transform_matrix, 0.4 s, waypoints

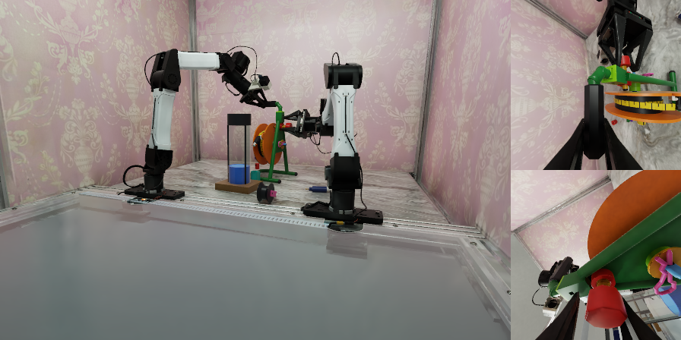R 380 -45 233, 11 99 1, -40 5 -92, 46. L 408 55 313, 50 -62 -60, -70 12 -70, 23. Camera -796 -343 273, 92 33 -19, 34 -94 0
right matrix: 0.911 -0.398 0.111 0.380 -0.098 0.051 0.994 -0.045 -0.401 -0.916 0.008 0.233; gripper: 0.046
left matrix: -0.507 -0.701 0.501 0.408 -0.775 0.117 -0.621 0.055 0.377 -0.703 -0.603 0.313; gripper: 0.023

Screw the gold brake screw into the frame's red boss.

right matrix: 0.903 -0.395 0.170 0.387 -0.162 0.053 0.985 -0.057 -0.398 -0.917 -0.016 0.219
left matrix: -0.506 -0.701 0.502 0.408 -0.776 0.116 -0.620 0.054 0.377 -0.703 -0.603 0.313; gripper: 0.000
